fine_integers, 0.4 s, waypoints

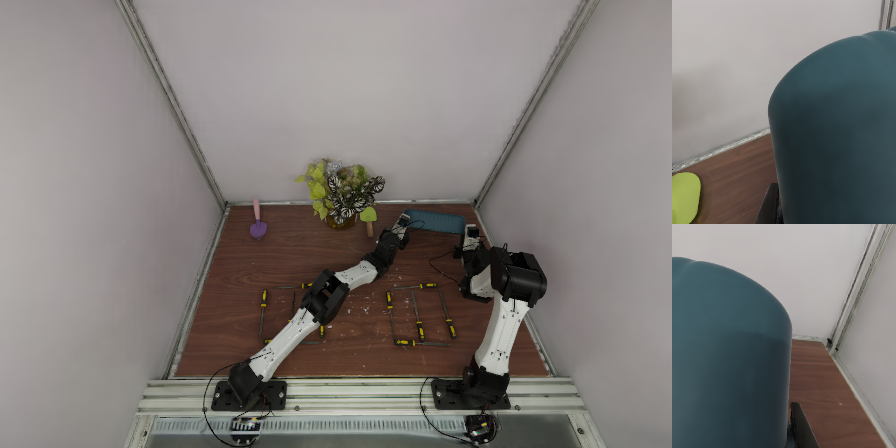R 509 -424 77, 99 -11 -6, -10 -98 15, 6. L 567 -192 74, 90 -43 -6, -43 -88 -18, 6. Camera -126 50 897, 65 1 -76, 0 -100 -2
50906,-42394,7717,21684,479,20200,600,56715,-19233,7387,20604,-6649,20193,644

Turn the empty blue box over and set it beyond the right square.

50703,-42198,6893,21715,510,19903,0,56973,-18947,6426,20737,-6539,20090,528
